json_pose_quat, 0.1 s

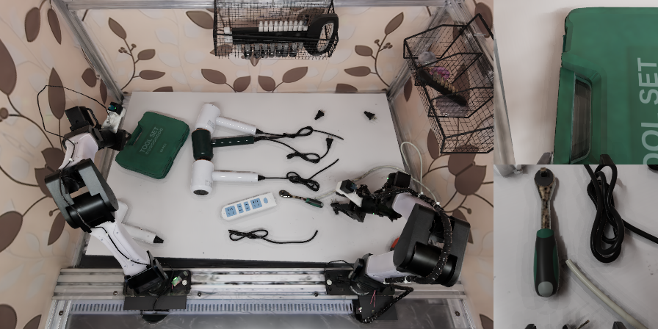R 249 -268 50, 37 70 -62, 90 -44 4, 43. L 478 464 106, 62 -18 -76, -32 -95 -4, 27. Camera -91 20 946, 47 1 -88, 0 -100 -2
{"right": {"position": [0.249, -0.268, 0.050], "rotation": [0.215, -0.757, -0.486, -0.380], "gripper": 0.043}, "left": {"position": [0.478, 0.464, 0.106], "rotation": [0.037, 0.924, -0.160, 0.344], "gripper": 0.027}}

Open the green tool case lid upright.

{"right": {"position": [0.236, -0.261, 0.050], "rotation": [0.250, -0.735, -0.510, -0.371]}, "left": {"position": [0.478, 0.467, 0.103], "rotation": [0.051, 0.925, -0.168, 0.337]}}
